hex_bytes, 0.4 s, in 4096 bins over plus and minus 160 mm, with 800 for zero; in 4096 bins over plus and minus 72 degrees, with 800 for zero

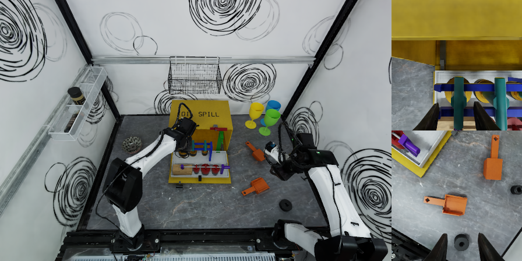R 356 698 361, -14 93 34, 81 -9 58, 40. L -61 742 515, -1 87 49, 100 1 0, 43. Camera 901, 1 77 64, 100 -1 0

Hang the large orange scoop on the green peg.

7F976290081F7906BB8F48778F169E7338FF89187A
